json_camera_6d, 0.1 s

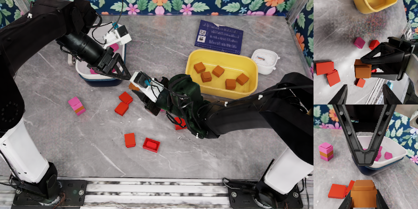R -55 -52 687, -77 -37 52, 51 -85 15, 31. L -100 -85 659, 69 50 52, 52 15 -84, 54. Camera 701, -1 -48 -88
{"right": {"position": [-0.055, -0.052, 0.687], "rotation": [-0.381, -0.379, -0.843, 0.507, -0.849, 0.152], "gripper": 0.031}, "left": {"position": [-0.100, -0.085, 0.659], "rotation": [0.504, -0.849, 0.158, 0.522, 0.154, -0.839], "gripper": 0.054}}

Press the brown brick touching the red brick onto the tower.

{"right": {"position": [-0.054, -0.053, 0.686], "rotation": [-0.380, -0.378, -0.844, 0.509, -0.848, 0.150], "gripper": 0.000}, "left": {"position": [-0.100, -0.085, 0.659], "rotation": [0.506, -0.848, 0.158, 0.522, 0.155, -0.839], "gripper": 0.056}}
